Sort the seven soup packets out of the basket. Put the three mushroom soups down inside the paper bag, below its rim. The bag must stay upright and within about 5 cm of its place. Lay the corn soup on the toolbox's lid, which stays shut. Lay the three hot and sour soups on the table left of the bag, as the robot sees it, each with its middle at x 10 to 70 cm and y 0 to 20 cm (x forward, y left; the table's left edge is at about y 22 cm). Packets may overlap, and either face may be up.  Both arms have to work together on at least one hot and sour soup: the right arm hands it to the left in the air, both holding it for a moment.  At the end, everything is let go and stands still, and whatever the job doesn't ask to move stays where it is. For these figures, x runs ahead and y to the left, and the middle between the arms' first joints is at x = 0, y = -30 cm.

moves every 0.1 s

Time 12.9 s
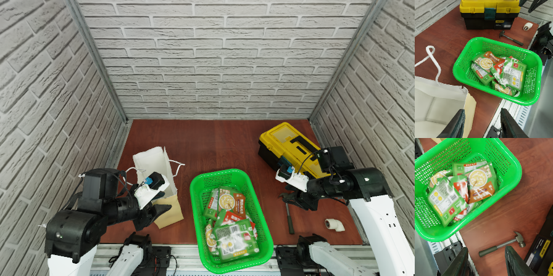C550 R570659320450584522543501590041 L474639307567562541553499415040

hold
hold
R495503501497497500500 L503502500500503501500
R490507501494494500500 L507505500499507502500
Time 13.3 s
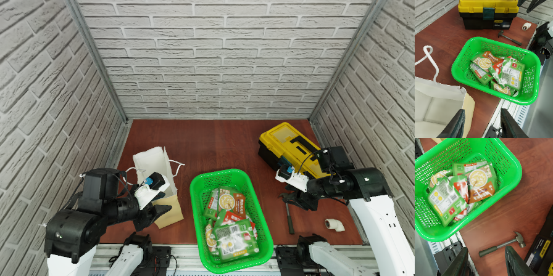C550 R570659320450584522543501590041 L475639306567562540552498415040

R482513501490488500500 L515511499498513503494
R476518500486485500500 L521517501496517505494
R471521500484482501500 L528521503496519507488
R469522498484481501500 L531522505496518508488
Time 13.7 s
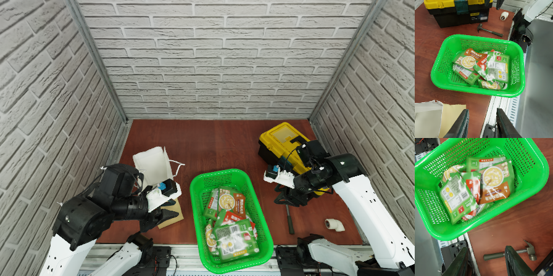C550 R563665320450587500528516595041 L483644302572567517528494404027

R469520497485482502495 L534522504498516509488
R470520495486482502495 L536522503500514509488
R477515495489486502500 L530518504502509507491
R478513495490487502500 L530519505503506506491
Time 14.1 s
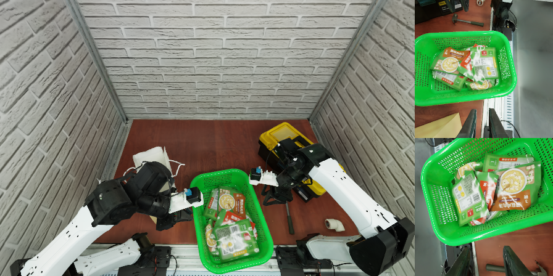C550 R554672320452585480512529595037 L493650299567574500508492401010

R478513493490487502500 L531521504503506506493
R475515493488486502500 L536524501503508507500
R474518492487486501500 L538527500503508507496
R474518491487487501500 L538529501503506507500
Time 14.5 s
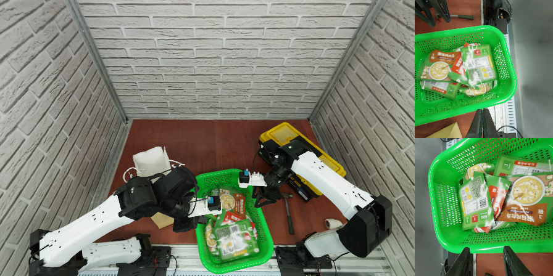C550 R546678320455583466499538592037 L504659297559580491496492400000

R474517490488487502500 L537530501504505506500
R482511491490490502500 L526519503504503503500
R481512491490490502500 L526521504504503503500
R479515490489489502500 L528525503504503503504
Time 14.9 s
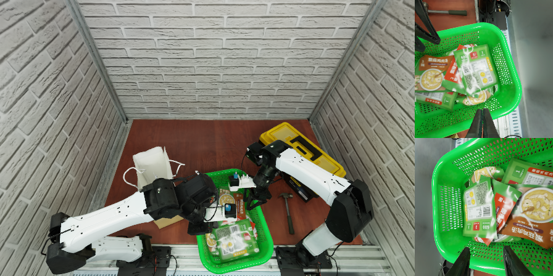C550 R540683319459579455489545589037 L513665295554583489490493401000

R474519487487487501500 L533532500503505504500
R481516488489490500500 L525526501503503503500
R480516488489491501500 L526525502503502502500
R478517487489490502500 L528525501504502502500
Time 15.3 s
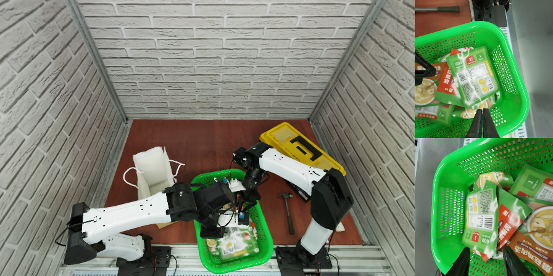C550 R533688317464575445480551583037 L520673294550586487486493401000

R472523485487488502500 L533532499504504503500
R480519486489490501500 L524528501503502503500
R484515487490492501500 L524527502503502502500
R487510488491494501500 L526527502504502501500
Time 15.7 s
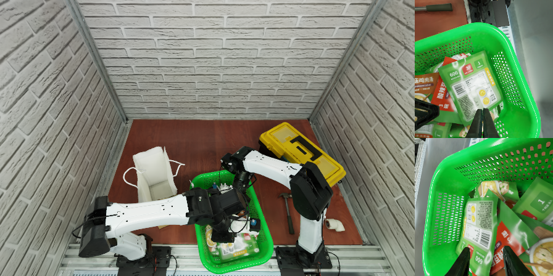C550 R525695315469570436470557576037 L529682293546588486481494402000

R484512487490493501500 L532533499504503502500
R490511487491495499500 L525527500504502502500
R496507488492497499500 L526524501504502500500
R501501491494499499500 L526520502504502499500
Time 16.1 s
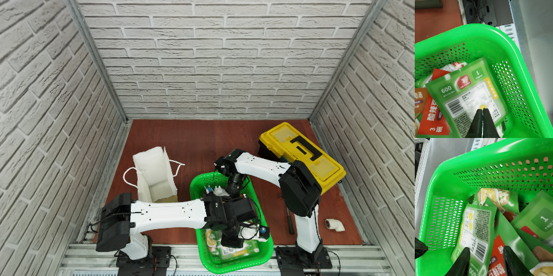C550 R521699313471567432466559573037 L536692291542590485478494403000

R502499492494499499500 L528522501504502499500
R503500492494499498500 L526520501504502500500
R503500492495499498500 L522512502504502498500
R504500493495499497500 L520507504503501498500
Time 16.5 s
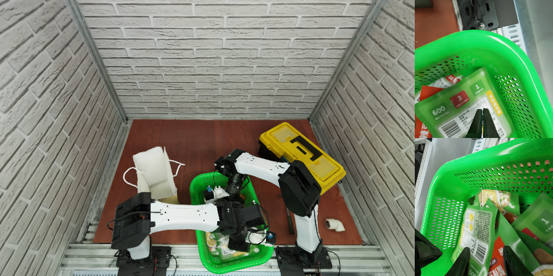C550 R521699313471566431465560572037 L541699290539591485476494403000

R504500494496500497500 L517506504503501498500
R503500495497500497500 L516508503503501499500
R502499497 L513508502503501499500
R501500498 L512508502503501499500
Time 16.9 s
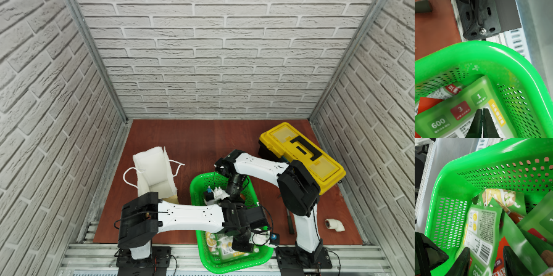C550 R521698312472565429466562570037 L544701290540590485475495403000

L512507502503501499500
L512507503503501499500
L511506503503501499500
L508504503
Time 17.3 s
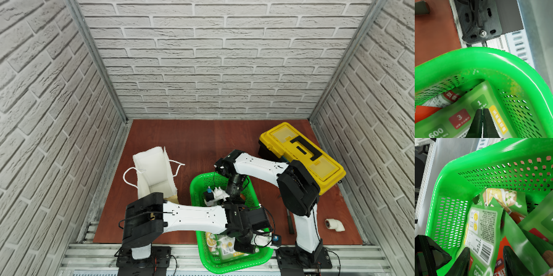C550 R522698311473564429466563570037 L546703289540591485475496403000

L507502503
L506501503
L505502504
L505502504
L505502504
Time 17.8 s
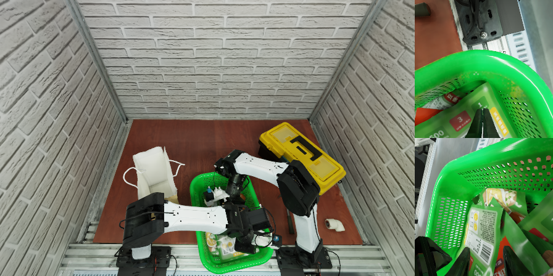C550 R522698311473564429466563570037 L547703289540590486474497403000

L504501503
L503501502
hold
hold
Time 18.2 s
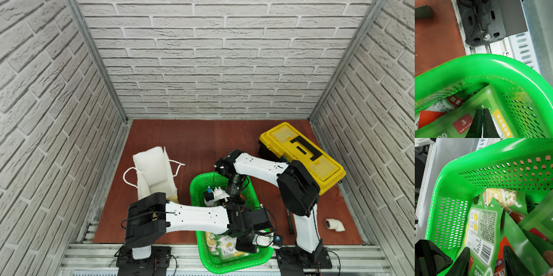C550 R522698311473564429467563570037 L548703290541590487474498403000

hold
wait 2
L500508500
L500517500
L499523499
